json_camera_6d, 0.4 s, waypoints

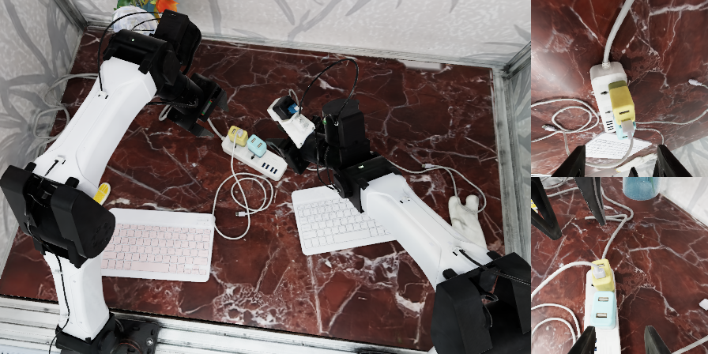R 25 -86 708, -68 -31 67, 60 -75 27, 39. L -104 -119 707, 39 26 88, 53 -85 1, 53. Camera 777, 0 -30 -96
{"right": {"position": [0.025, -0.086, 0.708], "rotation": [-0.421, -0.580, -0.697, 0.601, -0.754, 0.265], "gripper": 0.039}, "left": {"position": [-0.104, -0.119, 0.707], "rotation": [-0.750, -0.467, 0.469, 0.534, -0.846, 0.011], "gripper": 0.053}}

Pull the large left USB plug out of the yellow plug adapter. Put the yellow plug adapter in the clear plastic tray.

{"right": {"position": [-0.019, -0.084, 0.716], "rotation": [-0.404, -0.506, -0.762, 0.529, -0.809, 0.257], "gripper": 0.040}, "left": {"position": [-0.106, -0.111, 0.719], "rotation": [-0.820, -0.263, 0.509, 0.399, -0.899, 0.179], "gripper": 0.054}}
